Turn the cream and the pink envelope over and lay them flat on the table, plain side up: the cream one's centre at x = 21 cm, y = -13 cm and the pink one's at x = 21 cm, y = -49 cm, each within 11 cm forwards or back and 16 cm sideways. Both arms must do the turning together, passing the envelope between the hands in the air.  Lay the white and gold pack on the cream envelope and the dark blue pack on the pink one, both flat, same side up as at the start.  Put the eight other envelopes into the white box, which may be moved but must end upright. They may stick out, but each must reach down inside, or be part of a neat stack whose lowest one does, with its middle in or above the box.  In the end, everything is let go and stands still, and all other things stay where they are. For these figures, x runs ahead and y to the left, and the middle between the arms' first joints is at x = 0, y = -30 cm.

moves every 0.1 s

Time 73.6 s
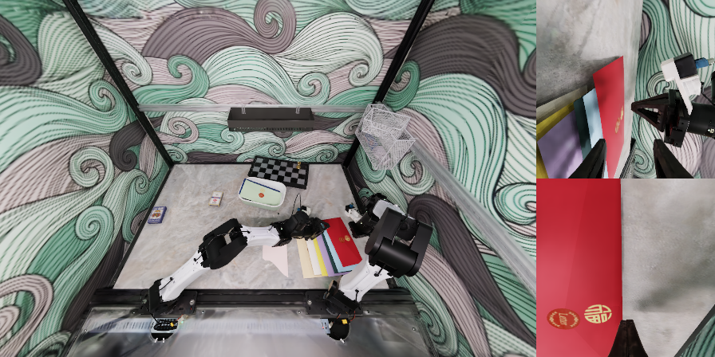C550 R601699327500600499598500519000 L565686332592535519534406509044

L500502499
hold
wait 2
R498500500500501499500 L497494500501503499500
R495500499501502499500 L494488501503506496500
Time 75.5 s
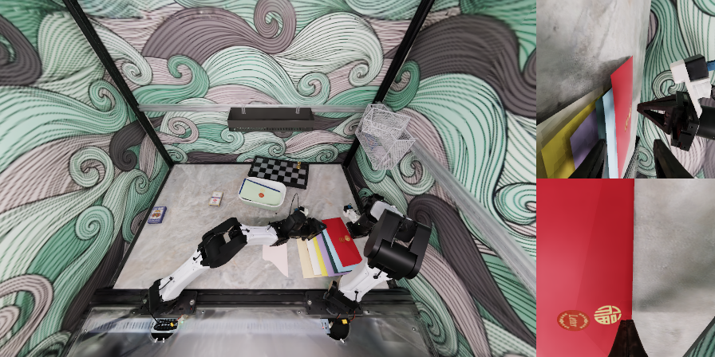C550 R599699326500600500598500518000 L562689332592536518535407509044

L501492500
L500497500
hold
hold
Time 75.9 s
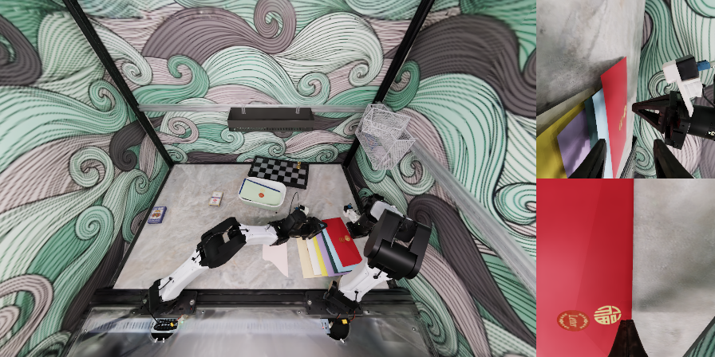C550 R599699326500600500598500518000 L562687332592535518534406509044

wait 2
R500504500 L501502500
R501509500 L502503500
R498514498499499501500 L504505501
R495519494498498503500 L507506502
R489517491496497508500 L509506503
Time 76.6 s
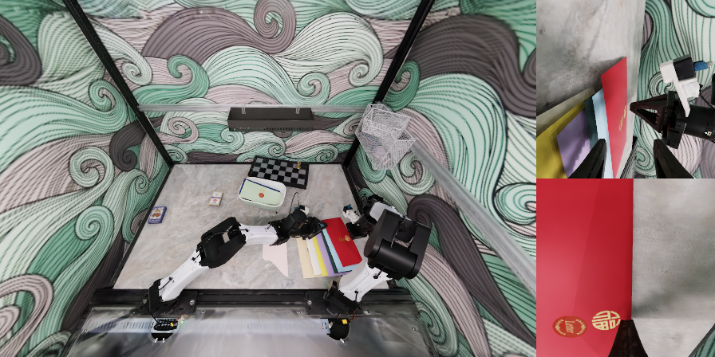C550 R599700326501600501598499518000 L563686333592535518534406508044

R486514489495496514500 L510509504499499500500
R488509491495497518500 L509516503
R489507491494497522500 L508524503498499503500
R492506492493498523500 L506529501497500504500
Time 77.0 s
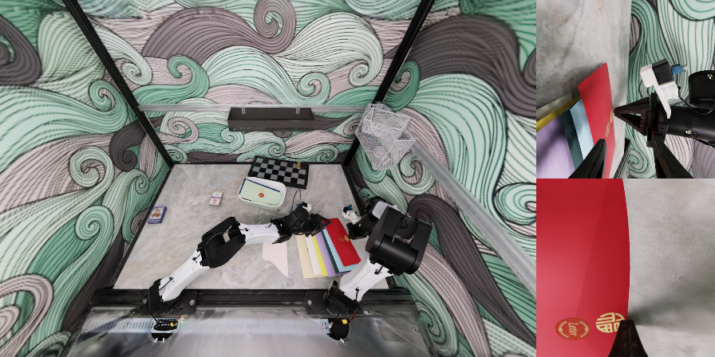C550 R598701326488599499597512519000 L565682334593532519531405507044

R493506493493498523500 L505530499497500504500
R497507495494498520500 L503528498498500503500
R500508497495499517500 L503525498498500503500
R499508497496499512500 L503523499
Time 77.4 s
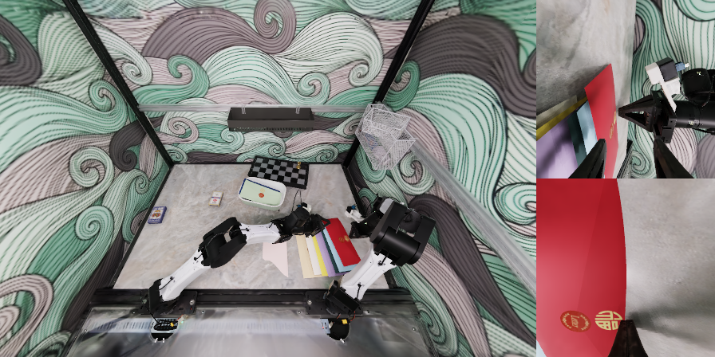C550 R598702326472596496594528517000 L566684335592533519532406508044

R498508496497498508500 L503523498
R497508496498498505500 L502522498498500502500
R497508496498498504500 L501515498
R497508496498498504500 L502504499
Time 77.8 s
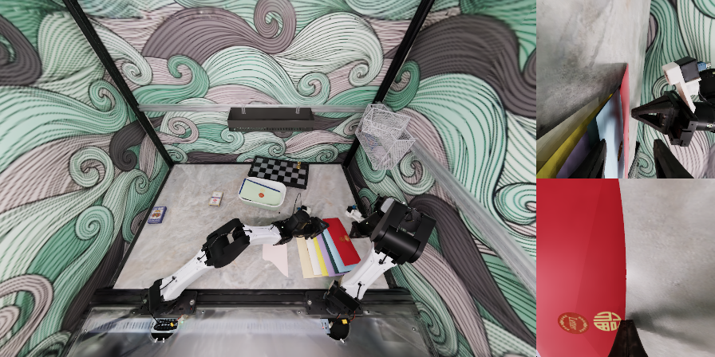C550 R598702326470595496594530518000 L566690334591536519535407509044

R498508495498498504500 L502496500
R498507496498499504500 L501497500
R498507496498499503500
R498507496497499502500
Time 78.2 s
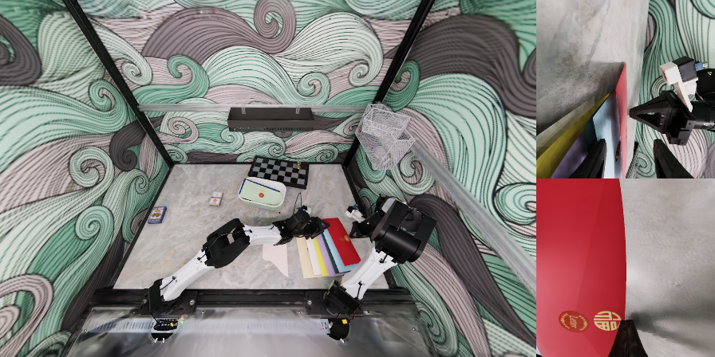C550 R598702326468595496593532518000 L566690334592536519534407509044

R498507496
R498507495
R498507495
R499507495
R499507495 L503506500499499503500
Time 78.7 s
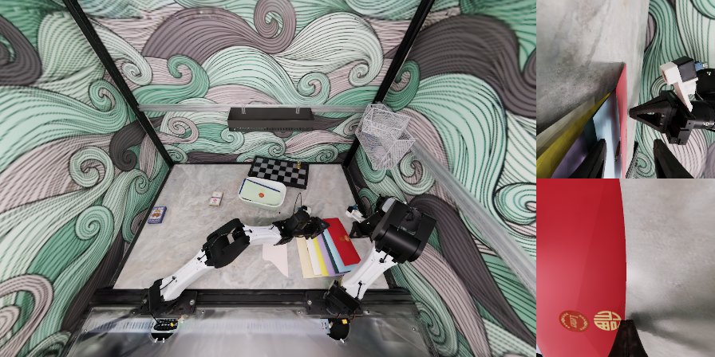C550 R598702326467594495593533518000 L566689334592536519534407509044

R498507495 L506513500497499505500
R498507495 L514513502497498505500
R498507495 L519515503497498506500
R499507495 L521510504498499504500
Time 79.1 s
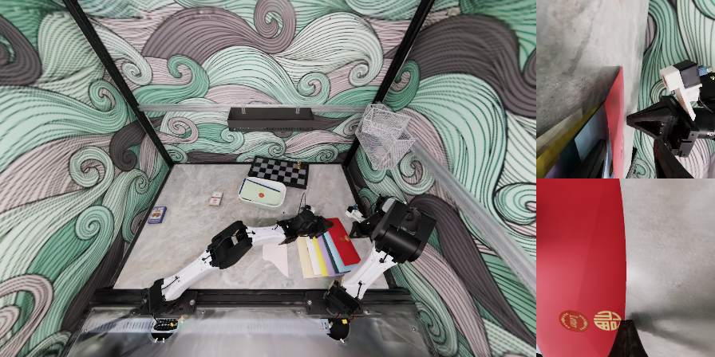C550 R598702326467594495593533518000 L572690335591536520535407510044

R498507495 L520506503498499502500
R501505493496500497500 L512505502499500502460
R504503491493501493500 L507504501499500502460
R514498500498502484500 L503501500499500501477
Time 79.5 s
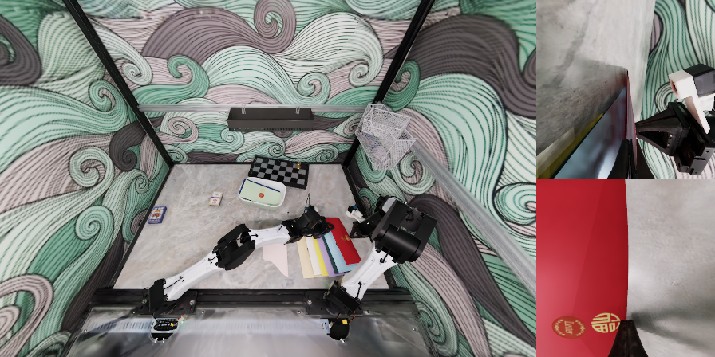C550 R598702326468595495593532518000 L576693336590539520537408511002

R523492509503503475500 L504492500
R524476511511509468500 L505478501502501492500
R525460512519516464500 L506464501503502486500
R534457505518531470500 L499451503504502481500
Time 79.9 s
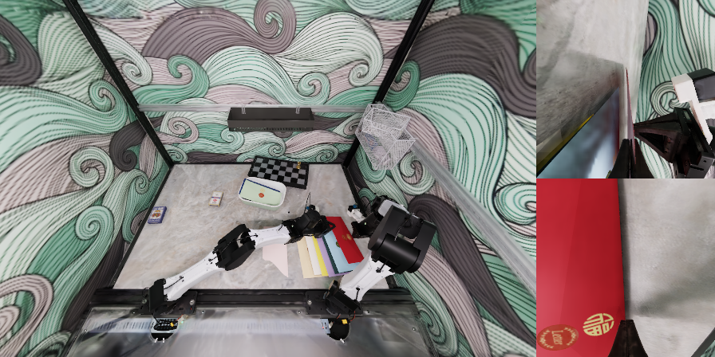C550 R602697326492600503599508513000 L577690336592534521533406510002

R545461500515543477500 L490442505504501477499
R541478501509538489500 L472450512501494489499
R529491499504529498500 L461446521499488497499
R515492502503516500500 L448427533499482501499
